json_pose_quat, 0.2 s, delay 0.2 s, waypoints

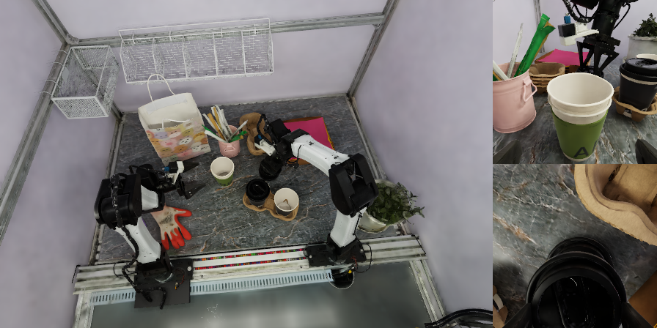R 351 -121 82, 21 22 -95, 67 -74 -2, 70. L 316 167 114, 25 -97 -4, -97 -25 1, 92. Camera -145 6 979, 49 -2 -87, -9 -100 -2
{"right": {"position": [0.351, -0.121, 0.082], "rotation": [0.066, -0.923, -0.353, -0.139], "gripper": 0.070}, "left": {"position": [0.316, 0.167, 0.114], "rotation": [0.428, 0.573, -0.436, 0.547], "gripper": 0.092}}

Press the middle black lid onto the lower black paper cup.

{"right": {"position": [0.267, -0.154, 0.182], "rotation": [0.066, -0.929, -0.341, -0.126], "gripper": 0.068}, "left": {"rotation": [0.427, 0.574, -0.437, 0.545], "gripper": 0.093}}
